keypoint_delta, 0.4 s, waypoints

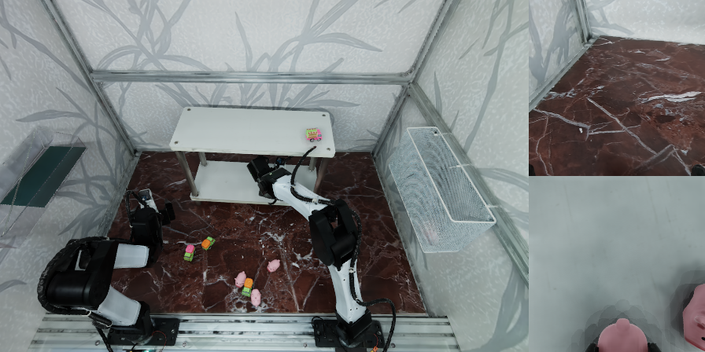R 57 799 564, 21 83 52, 96 -6 -29, 26. L -403 796 498, -34 30 89, 94 6 33, 91. Camera 894, 0 78 62, 100 0 0

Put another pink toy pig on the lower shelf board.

R497505505493499499485503502 L500500500
